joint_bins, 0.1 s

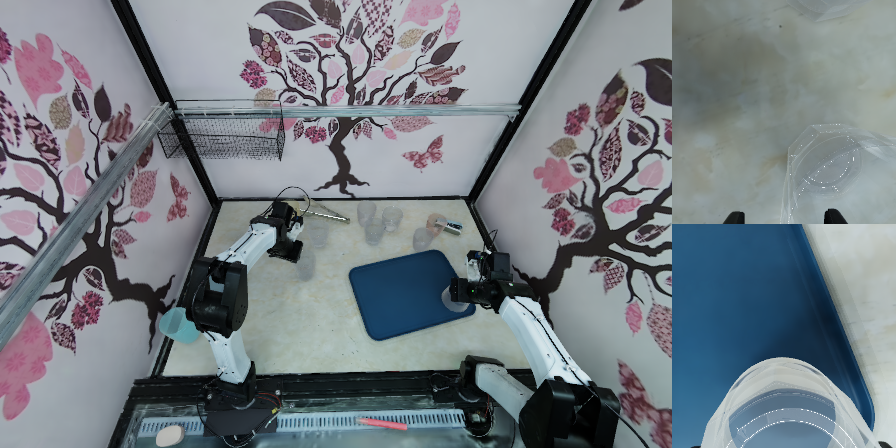R joints -9 58 38 -42 -1 -2, 244 -341 107, 48 -5 -88, -12 -99 -1, 70. L joints -15 106 80 -47 7 7, 392 196 94, 26 -17 -95, -37 -93 6, 35. Camera -132 69 878, 64 -2 -76, -3 -100 1

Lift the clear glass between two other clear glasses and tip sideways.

127 129 126 129 127 128 82 128 130 127 129 128 128 101
